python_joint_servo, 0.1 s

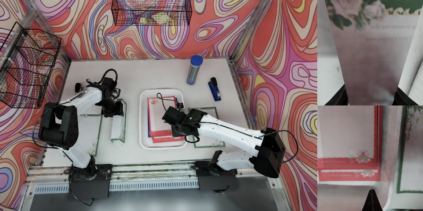R joints 55 74 53 -60 15 50, 169 -135 120, 30 -1 -95, 7 -100 3, 0. L joints -16 100 64 -52 10 -15, 288 191 57, -1 -19 -98, 0 -98 19, 51. Camera -128 -10 900, 49 -3 -87, -3 -100 1
right.servo_j([0.968, 1.283, 0.921, -1.047, 0.257, 0.867])
right.gripper.move(0.000)
left.servo_j([-0.274, 1.740, 1.111, -0.901, 0.180, -0.270])
left.gripper.move(0.051)

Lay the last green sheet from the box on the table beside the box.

left.servo_j([-0.274, 1.740, 1.111, -0.903, 0.180, -0.270])
left.gripper.move(0.045)
